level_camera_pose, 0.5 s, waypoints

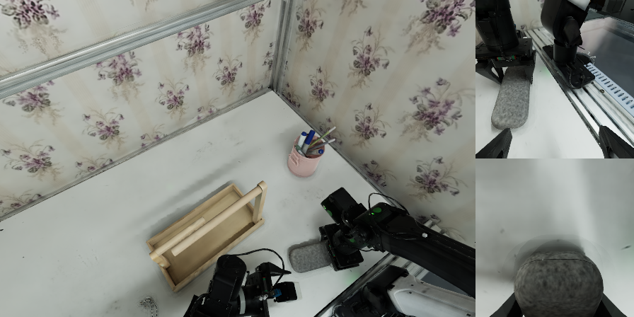R 251 739 159, -12 99 -3, 22 -1 -97, 65. L 118 659 47, 91 39 11, 12 -1 -99, 90. Camera 758, 0 85 53, 100 0 0
R563685290488599497522499403065 L530665262591539511512499401090

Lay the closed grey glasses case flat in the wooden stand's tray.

R562678291488599496523499403056
